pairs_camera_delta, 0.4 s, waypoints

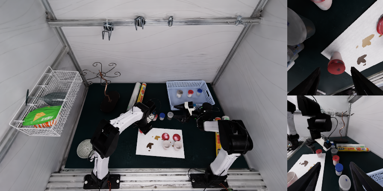R 207 105 861, -98 -14 15, 20 -78 60, 68. L -6 224 888, 1 62 79, 67 58 -47, 74. Camera 905, -1 -62 -78

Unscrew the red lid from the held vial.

R: position x=+0 y=+0 z=+0 grip=+1 | L: position x=+0 y=+6 z=+6 rotation rx=-0.4 ry=-0.3 rz=+0.1 grip=-1
